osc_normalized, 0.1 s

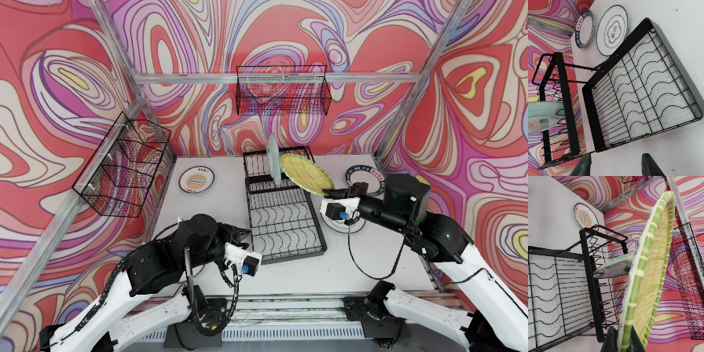R 214 -101 397, 63 70 -33, 58 -13 81, 5. L 130 121 303, 47 -67 -58, -63 20 -75, 34. Camera -117 67 877, 63 0 -77, -1 -100 -1

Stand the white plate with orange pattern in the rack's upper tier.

[0.114, 0.045, 0.061, 0.128, 0.142, -0.114, 1.00, 0.011, 0.073, -0.108, 0.038, 0.120, 0.202, 0.20]
